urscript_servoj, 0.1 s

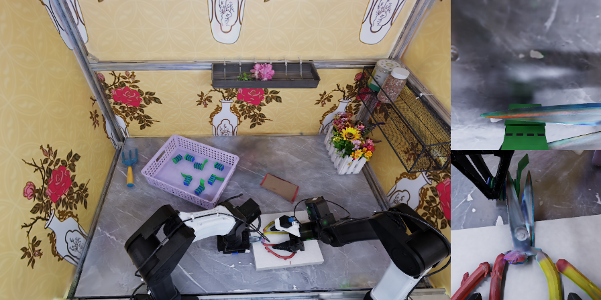R joints 28 101 32 18 -53 -44, 227 -43 41, -2 87 -49, 100 1 -1, 61. L joints -46 95 51 -43 4 -51, 182 98 31, -1 -8 -100, 8 -99 8, 22. Camera -147 113 910, 67 3 -74, 4 -100 0
servoj([0.4820, 1.7674, 0.5523, 0.3057, -0.9211, -0.7690]) # right
rq_move(86) # right
servoj([-0.8066, 1.6502, 0.8910, -0.7566, 0.0726, -0.8921]) # left
rq_move(195) # left

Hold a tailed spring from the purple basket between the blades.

servoj([0.4832, 1.7656, 0.5478, 0.3147, -0.9170, -0.7698]) # right
rq_move(175) # right
servoj([-0.8045, 1.6463, 0.8906, -0.7583, 0.0724, -0.8919]) # left
rq_move(207) # left
